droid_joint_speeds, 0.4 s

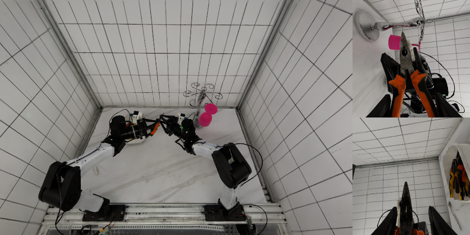R joints 31 104 58 46 -20 99, 420 22 246, 62 78 0, -11 9 -99, 45. L joints -18 85 51 24 47 -74, 361 57 266, 41 -91 -12, -8 -17 98, 58. Camera -116 -55 899, 65 0 -76, 0 -100 0

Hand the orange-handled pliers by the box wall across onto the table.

[0.00, 0.00, 0.01, 0.00, 0.00, 0.00, 0.52, 0.00, 0.00, 0.00, 0.00, 0.00, 0.00, 0.82]
